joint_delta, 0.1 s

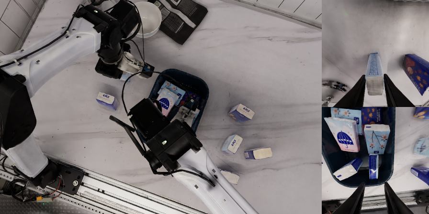R joints 59 107 86 -68 8 67, 203 -13 107, 15 -4 -99, -14 -99 2, 40. L joints -14 114 87 -64 -1 75, 356 216 60, -1 1 -100, -100 0 1, 39. Camera 145 0 751, 20 7 -98, 34 -94 0

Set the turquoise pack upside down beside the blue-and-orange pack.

R498503448567500498499 L500500500500500500501
